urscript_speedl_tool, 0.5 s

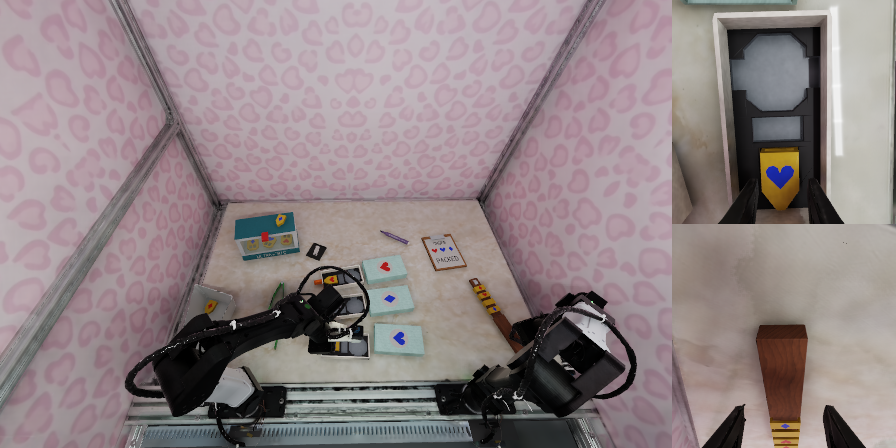R 536 834 271, -5 98 20, -96 0 -27, 52. L -16 856 252, 31 95 -4, -6 -2 -100, 34. Camera 893, 0 77 64, 100 0 0

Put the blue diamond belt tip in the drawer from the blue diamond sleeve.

speedl(in_tool([0.000, 0.000, 0.000, 0.00, 0.00, 0.00]), a=5) # right
rq_move(113) # right
speedl(in_tool([0.013, -0.088, -0.196, 0.16, 0.06, -0.31]), a=5) # left
rq_move(162) # left
